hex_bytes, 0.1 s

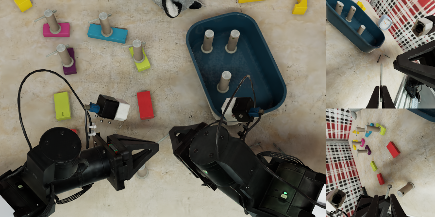R 24 688 213, -51 63 59, 53 77 -36, 15. L -26 718 200, 87 33 36, 49 -64 -60, 4. Camera 853, 0 93 36, 100 0 0

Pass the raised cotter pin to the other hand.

81E8267ED867772691D237D67FC80E7D37998E6FFF
